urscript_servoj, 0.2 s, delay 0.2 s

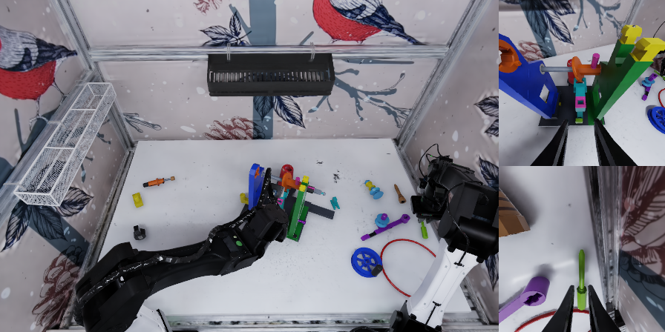R joints -26 122 90 -55 11 -13, 352 -512 30, -5 -19 -98, -23 -95 20, 20. L joints -55 86 51 2 -27 -18, 302 -4 179, 80 -35 -48, -40 -92 1, 35. Camera -126 71 876, 65 0 -76, -1 -100 0
servoj([-0.4514, 2.1233, 1.5656, -0.9614, 0.1997, -0.2231]) # right
rq_move(200) # right
servoj([-0.9662, 1.4938, 0.8888, 0.0390, -0.4779, -0.3103]) # left
rq_move(159) # left

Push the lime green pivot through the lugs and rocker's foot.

servoj([-0.4578, 2.1313, 1.5279, -0.9145, 0.1996, -0.2297]) # right
rq_move(249) # right
rq_move(158) # left
